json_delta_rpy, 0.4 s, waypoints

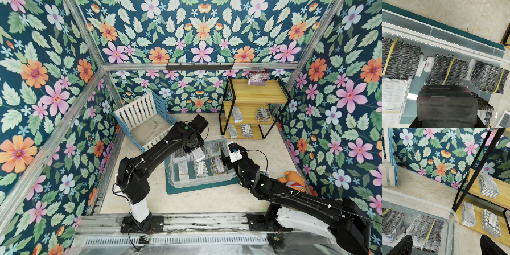R 287 -122 219, 96 20 -20, 25 -93 28, 74. L 323 53 193, 36 -13 -92, 38 -88 27, 43. Camera -120 73 885, 63 -1 -77, -1 -100 0

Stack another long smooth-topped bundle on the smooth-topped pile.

{"right": {"position": {"x": 124.7, "y": -84.9, "z": -17.1}, "rotation": {"roll": 13.0, "pitch": 7.5, "yaw": -10.5}, "grip": 0.82}, "left": {"position": {"x": -55.5, "y": 54.2, "z": -61.8}, "rotation": {"roll": 13.0, "pitch": 5.9, "yaw": -12.3}, "grip": 0.32}}
